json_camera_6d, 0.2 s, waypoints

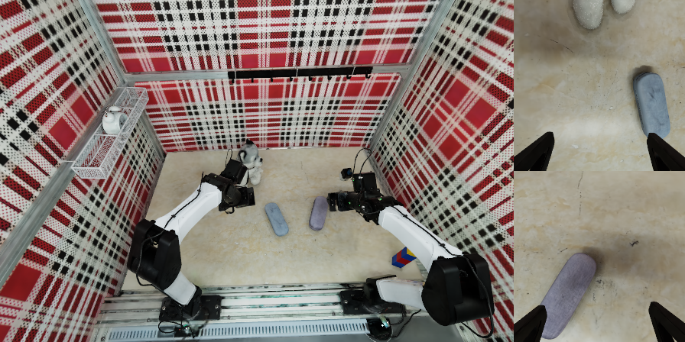R 330 107 868, -9 2 100, 99 -13 9, 94. L -65 123 860, 19 33 92, 97 -19 -13, 89. Camera 881, -2 -65 -76
{"right": {"position": [0.330, 0.107, 0.868], "rotation": [-0.130, -0.992, 0.005, 0.988, -0.129, 0.087], "gripper": 0.094}, "left": {"position": [-0.065, 0.123, 0.860], "rotation": [-0.136, -0.922, 0.361, 0.973, -0.193, -0.127], "gripper": 0.089}}

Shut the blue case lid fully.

{"right": {"position": [0.330, 0.107, 0.868], "rotation": [-0.134, -0.991, 0.008, 0.986, -0.133, 0.101], "gripper": 0.094}, "left": {"position": [-0.127, 0.103, 0.857], "rotation": [-0.006, -0.996, 0.090, 0.985, -0.021, -0.170], "gripper": 0.089}}
